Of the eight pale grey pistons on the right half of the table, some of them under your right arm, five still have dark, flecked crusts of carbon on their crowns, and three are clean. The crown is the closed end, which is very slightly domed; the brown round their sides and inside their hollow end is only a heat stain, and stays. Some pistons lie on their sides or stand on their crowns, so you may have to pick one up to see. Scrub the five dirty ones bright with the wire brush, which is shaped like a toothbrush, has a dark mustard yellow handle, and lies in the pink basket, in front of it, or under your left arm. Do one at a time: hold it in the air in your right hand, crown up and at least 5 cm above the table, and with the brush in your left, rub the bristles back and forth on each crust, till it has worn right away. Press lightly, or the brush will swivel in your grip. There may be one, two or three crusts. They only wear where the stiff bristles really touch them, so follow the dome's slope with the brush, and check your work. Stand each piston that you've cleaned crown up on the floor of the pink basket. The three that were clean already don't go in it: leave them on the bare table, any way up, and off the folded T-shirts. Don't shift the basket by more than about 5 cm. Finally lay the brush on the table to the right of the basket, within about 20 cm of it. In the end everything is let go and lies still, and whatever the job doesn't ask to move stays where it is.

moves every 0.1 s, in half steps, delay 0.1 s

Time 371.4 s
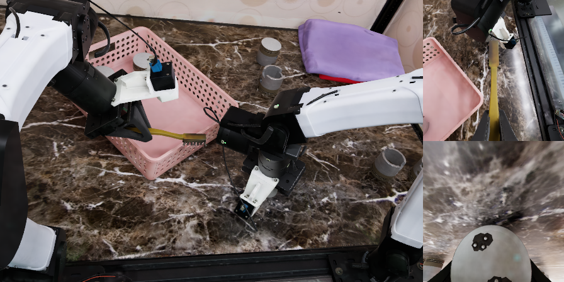C550 R567668372527592527420506560055 L500627357570571502505499400010

R425410474439548570490 L473506518499486504491
R413418473443546572490 L491506509
R407424474444548576490 L495506507
R396422478451546582490 L495504507
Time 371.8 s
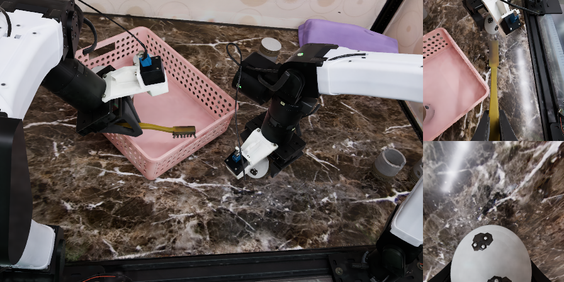C550 R559659373501600499437502578055 L497627359569572507511499401010

R387414487456548588490 L495504507
R374404501465548596490 L495504505
R370400507471550601490 L495502505
R375398509474548605490 L497502504
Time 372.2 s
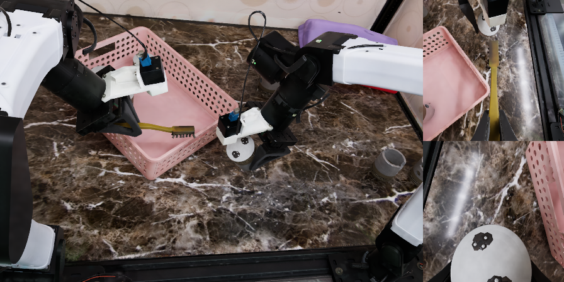C550 R548652372465592485459499591055 L496627359569572507512498401010

R377388514480546608490
R407414488482536592490
R435440460482524576490
R455446465490510555490
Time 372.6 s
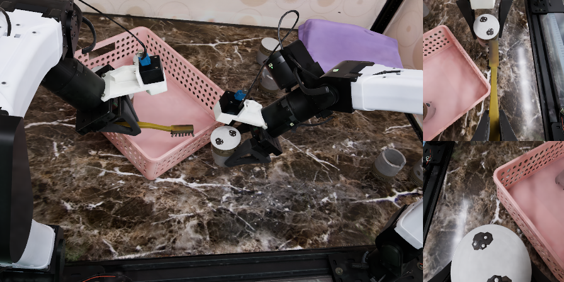C550 R538650370432573489485500599055 L496628360568573508513499401010

R457438479496500542490
R453424503505498537490
R461430504507496531490
R467436501508494528490
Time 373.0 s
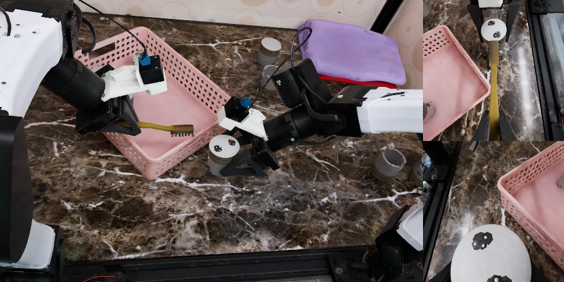C550 R536651367425565490491505599055 L496628360568573508513499401010

R472440498506492525490
R476448496507492523490
R482462499506494517490
R488476500505496509490
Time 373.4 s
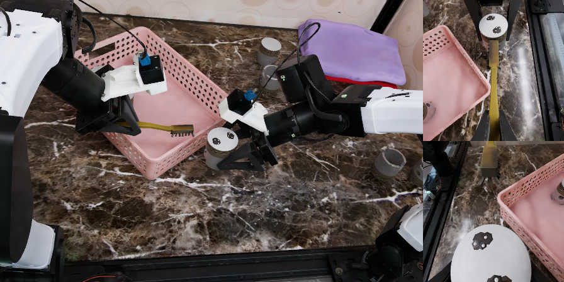C550 R534645366420558490489502599055 L496628360568573508513499401010

R494490501
R497494504
R499498504
hold
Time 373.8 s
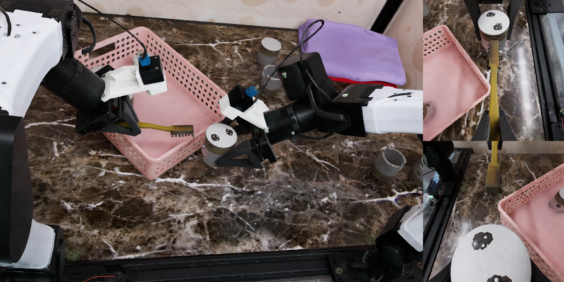C550 R532643366418556489487501599055 L496628360568573508513498401010

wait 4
R502504502
R502504500
R502504500
R502504500
R502504500
hold
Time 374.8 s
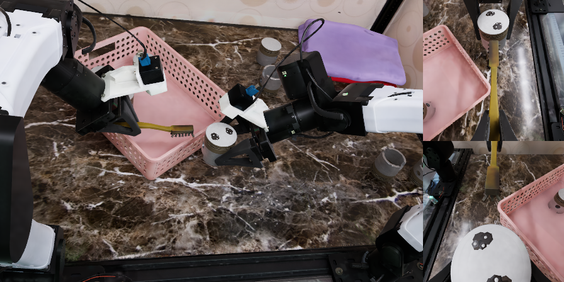C550 R532643366418556489487501599055 L496628360568573508513498401010

hold
hold
L510474526509496497491
L521448552519492495491
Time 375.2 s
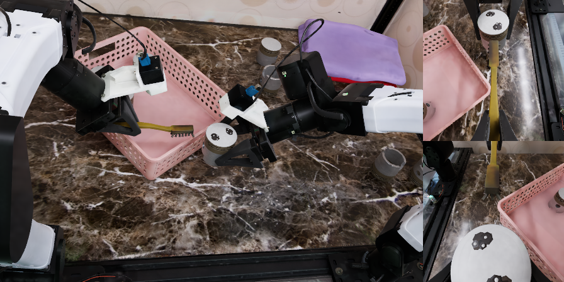C550 R532643366418556489488501599055 L496628360568573508513498401010

L553454551523500493491
L583468541528512492491
L578506506515516494491
L555532486505512497491
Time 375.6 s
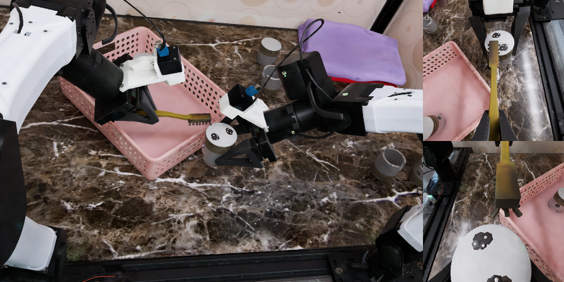C550 R532643367418556490488501599055 L504624363571570510509505401010

L526528490
L512508500506500499491
L505492509508498499491
L503492507508500499491
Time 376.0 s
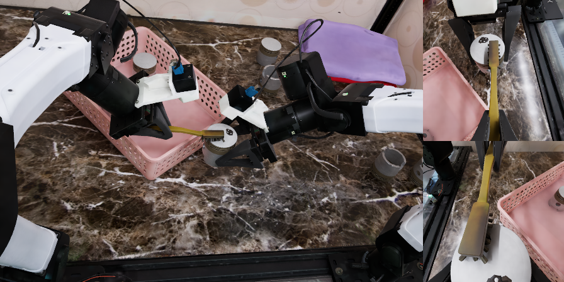C550 R533643366419557490488501599055 L509629361572569506505503400010

L503492507508500501491
L503492505508500501491
L501494504506500501491
L502494502
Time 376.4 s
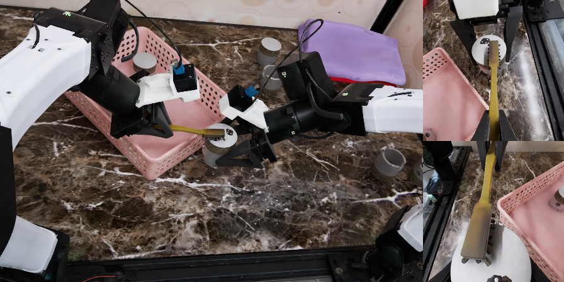C550 R533643366419557490488501599055 L509628361571570508506505400010

hold
hold
hold
R499500496 L497512493494498499491
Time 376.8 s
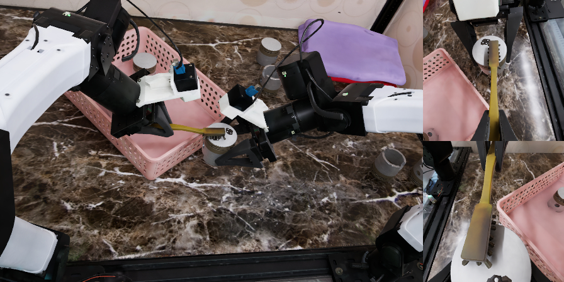C550 R532643367418557490488500599055 L509628361571570508506506400010

R497500493498498502490 L496526487488496500491
R497500491 L483532491486490502491
R497500491498496500490 L472536498481484503491
R497500491 L483532491489496504491
R497500493 L494530483497508508491
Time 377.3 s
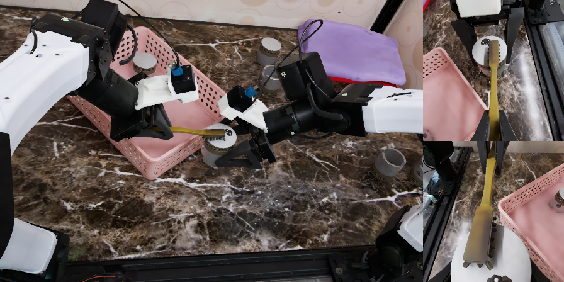C550 R532643366419557489487501599055 L509629361573568508508504400010

R497498495 L508528475499516510491
R496496497 L515526470499520510491
R494496497 L499526482493504509491
R494494499 L480526497485488508491
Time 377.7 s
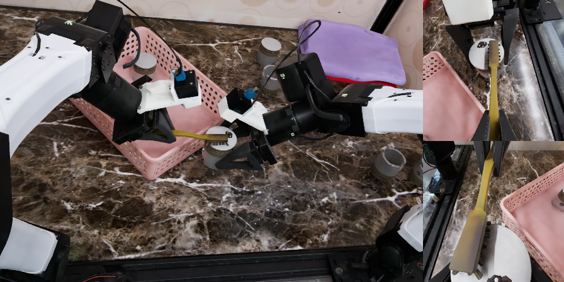C550 R533644365419558488487502599055 L511630359573568506503506400010

R494494499 L466526509483480507491
R494492499 L459526514483476507491
R494494499 L476526500491490509491
R496496499 L494526485497508510491
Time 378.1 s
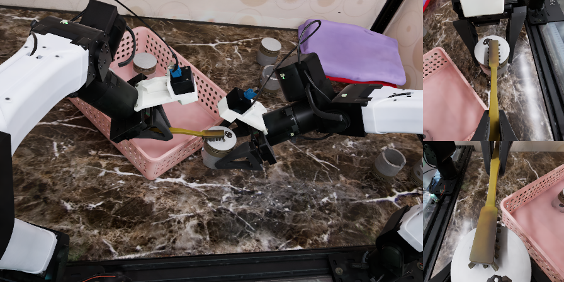C550 R532644365419557488486501599055 L509630361573568509508504400010

R496496499 L508528473497516510491
R498494500 L515526468499520510491
R498494502 L499528478489506508491
R499494508 L482528487481492507491
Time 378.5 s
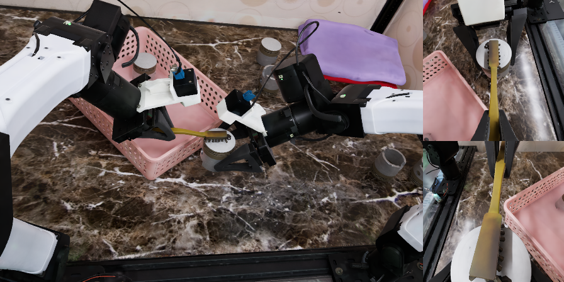C550 R532644364419557486485502599055 L510630361573568508504507400010

R499494510 L466530497479482507491
R499494508 L459530502479478507491
R499496504 L475532492484490510491
L493530481490504511491
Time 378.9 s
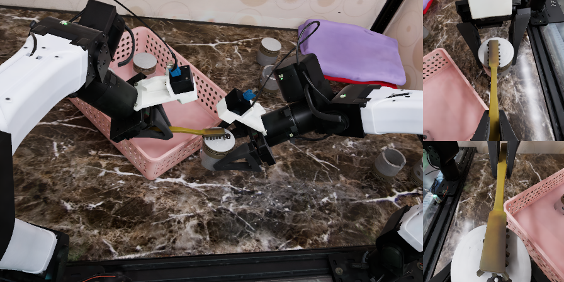C550 R532643364419557487485501599055 L509630362574567509509504400010

R504498511502504500490 L503502490500508510491
R507498517502506500490 L507474507509508507491
R506498515 L499474506495492521491
R507502509 L493482503478478535491
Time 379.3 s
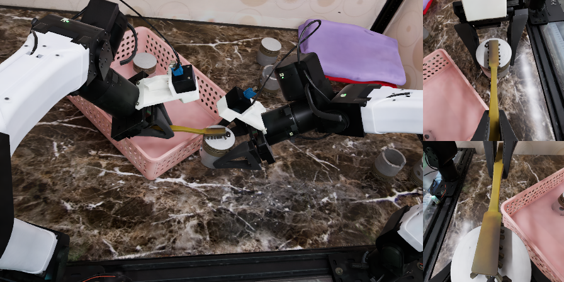C550 R531642366418555488486500599055 L509628362572568509507506400010

R510512498497502495490 L501484504472472536491
R513520492493500493490 L508482511475472535491
R516522490493500491490 L519490511479482529491
R516522490493500491490 L529500508482490524491
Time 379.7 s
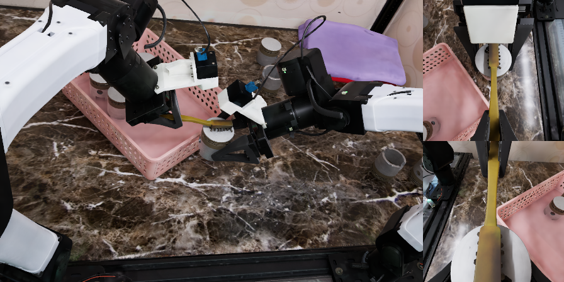C550 R530640367416553490487497599055 L513623363561579509514501401010

R516522490493500491490 L518510503485494516491
R514520490493500491490 L504510503490494511491
R511518492495500493490 L491506503495494507491
R507514493 L492504501495496505491
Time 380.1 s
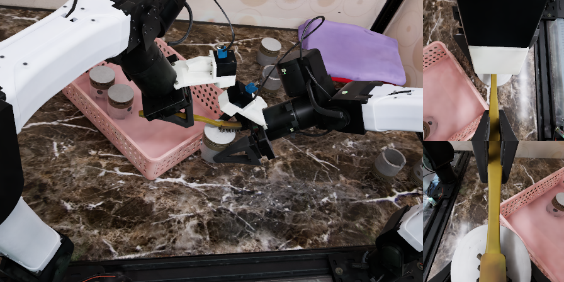C550 R531642367417555489487500599055 L517623363556583506516497401010

R507510495 L496502501497498504491
R505508497 L496500501
R504506499
hold
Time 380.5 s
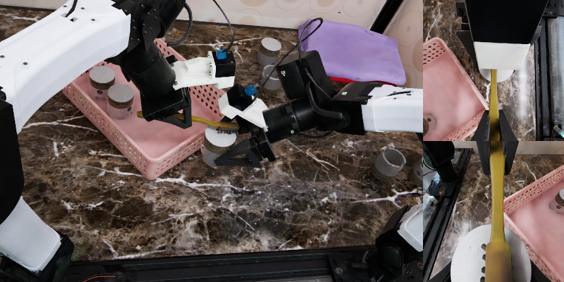C550 R532643366418556488487501599055 L516623363554584506517496401010

hold
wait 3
R498498498 L497512495494498501491
R497498493 L494526489489494504491
R495500491500498500490 L483532495487488504491
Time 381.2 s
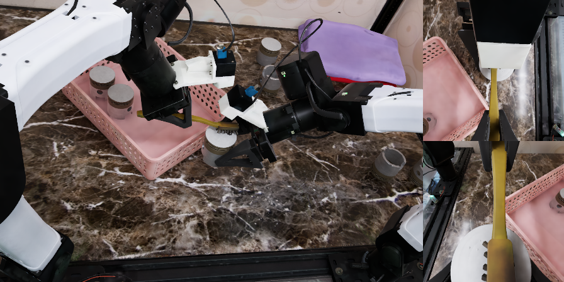C550 R532643366418556489487501599055 L516623363554584505517495402010

R495500491 L472536500485484504491
R495498495 L481534493491496505491
R492496497 L495530481497510506491
R490492499 L511526467497520508491
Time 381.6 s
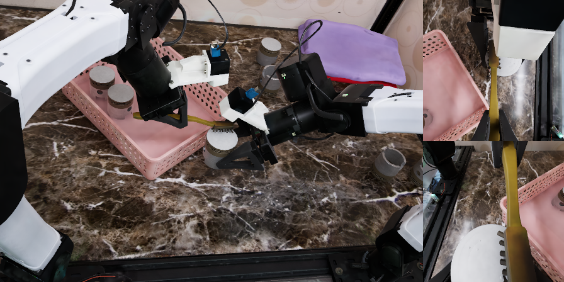C550 R533644365419557488487502599055 L514625364554584505521493403010

R490492499 L516526462499524508491
R488490498 L502524476493508505491
R490490500 L483524493489490504491
R491490505 L469524505487480504491
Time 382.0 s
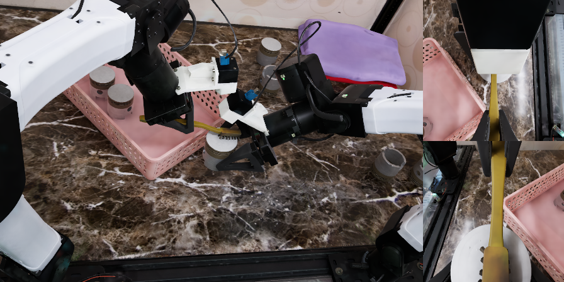C550 R533644364419558487486502599055 L517625362554584503514495401010

R491492505 L464524511487478504491
R493492505 L478524497491494507491
R493492503 L497524479497510508491
R495494503 L511526467497520508491
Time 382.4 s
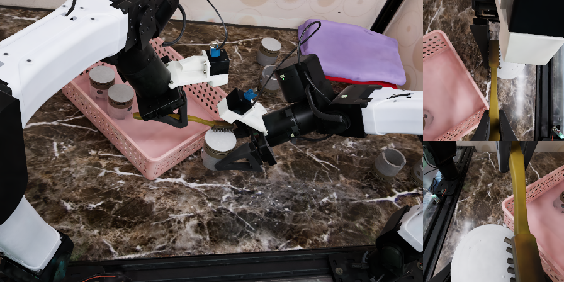C550 R532644364419557488486502599055 L514625365554584506521493403010

R495494503 L516526462499522508491
R497494504 L500526476493508507491
R497494504 L481526491487490506491
R497494504502498502490 L467526503487482506491
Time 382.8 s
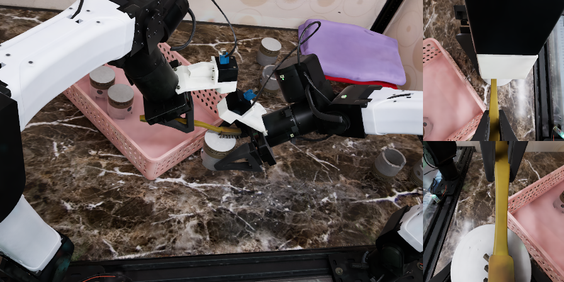C550 R532644364419557488486502599055 L517625362554584504515495401010

R498494502 L460528508485478506491
R498496502 L475528494489492508491
L493530477493506509491
R503500507500500500490 L506504485501510506491
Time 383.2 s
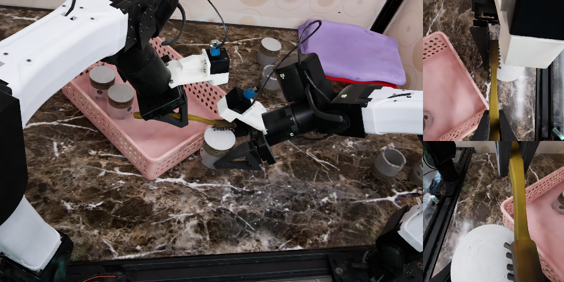C550 R532643365418557488486501599055 L515625365555583506521493403010

R506500513500502500490 L512478498510508501491
R504500511 L485474490509514497491
R505504507 L461474480507520495491
R509512497 L438486470508524487491
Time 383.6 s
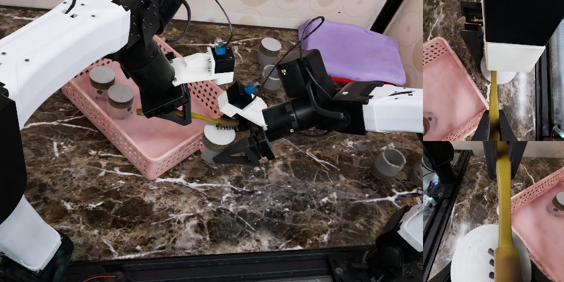C550 R531641367417555490487499599055 L515622364555583506517496402010

R509516493495500495490 L431486463511528479491
R509516493494500497490 L417510463508516473491
R509516493495500495490 L407538462501504470491
R509516493495500495490 L438538466497502477491
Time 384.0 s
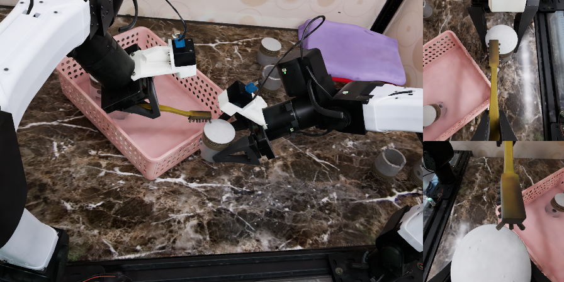C550 R531641367417555490487498599055 L500622364560579509515500401010

R509518493495500495490 L482518471501510482491
R509516493495500495490 L516496476504516486491
R509516493495500495490 L517496478502512488491
R507516493497500495490 L513498480500508490491
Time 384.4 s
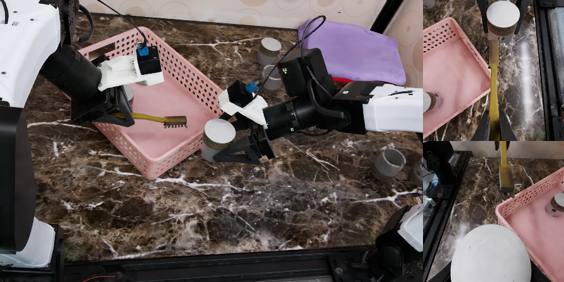C550 R531641367417555490487499599055 L493626363564576510516499401010

R507514493 L513498480498506490491
R505508497 L511500483497504491491
L506500487497502495491
L503500494
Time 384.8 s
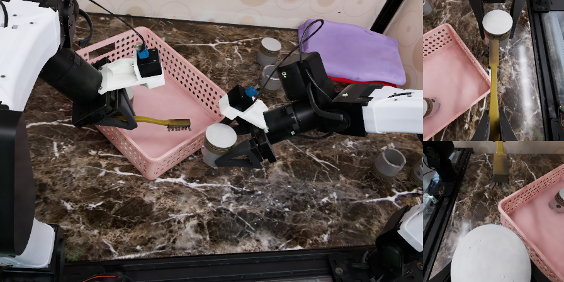C550 R532643366418556489487501599055 L494625361567574508513499401010

hold
hold
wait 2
R491494549502524500490
R481492596502550500490
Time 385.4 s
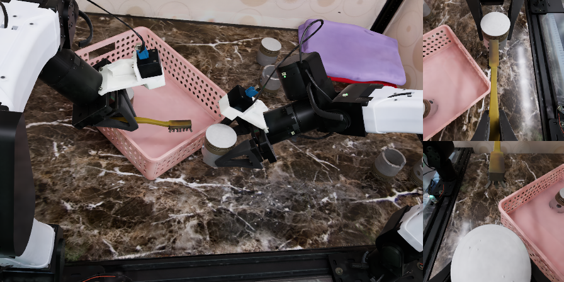C550 R532643366418556489488501599055 L495625360568573507513498401010

R471490649504574501490
R464486687506588503490
R454490697507596505490
R450498695509598507490
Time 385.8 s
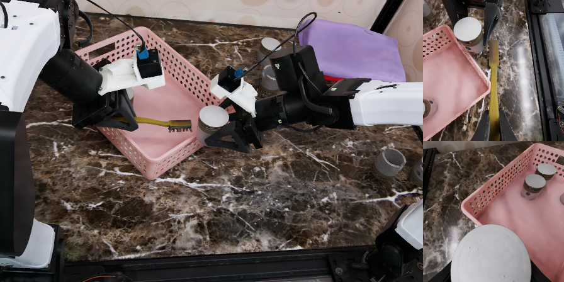C550 R530646383421560512517502599055 L495625360568573507513498401010

R445522676508598503490
R443540663506596501490
R430546643506590503490
R425548636508586503490
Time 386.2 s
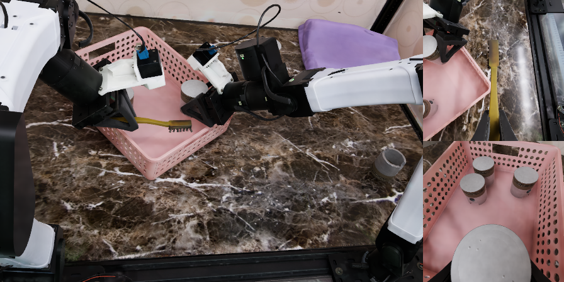C550 R522655406436564543556500583055 L495625360568573507513498401010

R414534627513574510490
R403522619516560517490
R437526580514542512490
R471534546511528508490
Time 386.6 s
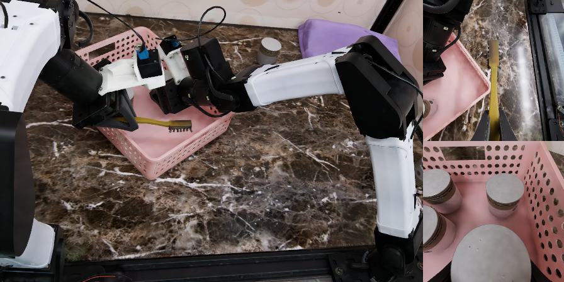C550 R507665423451563560577500564055 L495625360568573507513498401010

R499532520508520503490
R500524516506516503490
R498512514507512505490
R498508512508510503490
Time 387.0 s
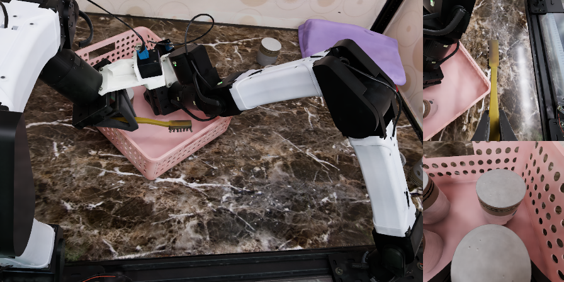C550 R506670425454563563581500559055 L495625360568573507513498401010

R499508510506510503490
R499508510506510501490
R499508508506510501490
R499508508506510501490
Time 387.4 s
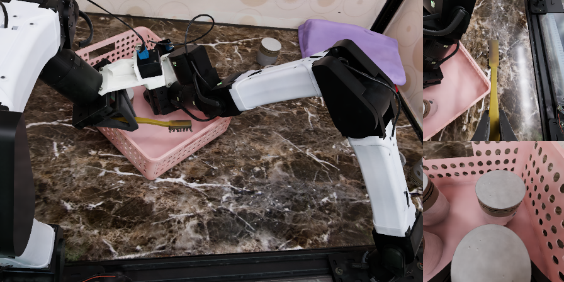C550 R506670426454562564581500558055 L495625360567573507513498401010

R499508506504508501515
R499506504502504500515
R500506502500502500514
hold
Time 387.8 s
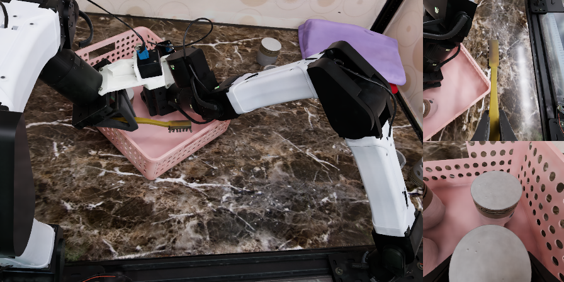C550 R506671427456560567583499555068 L495625360567574507513498401010

R504498484491494491500
R511498467483486481500
R520468463475474476500
R524434459471464475500
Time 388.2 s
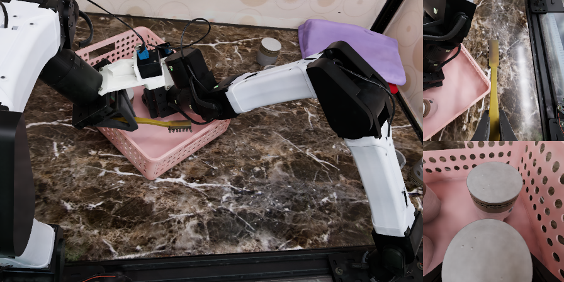C550 R507673426459564564583497556069 L495625360567574507513498401010

R531394466469456477500
R538366475471450479500
R554358478473448480500
R568370464473446478500
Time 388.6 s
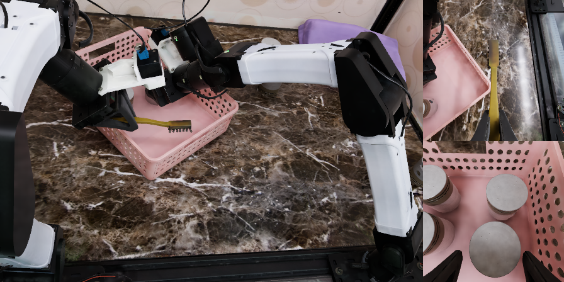C550 R508660424455575549572497570069 L495625360567574507513498401010

R584402438474444474500
R593426419474444472500
R603452404474444470500
R606458401476446472500
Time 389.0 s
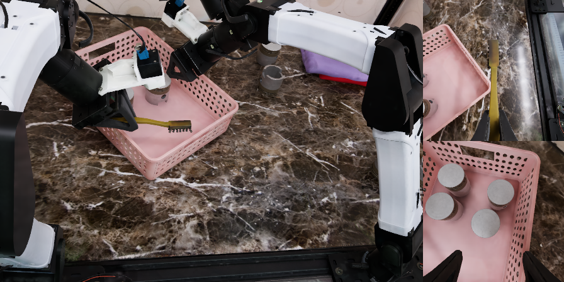C550 R518645422456583533555497583069 L495625360567574507513498401010

R608462399478448472500
R611466395480448473500
R618476390478446468500
R622482387479444464500
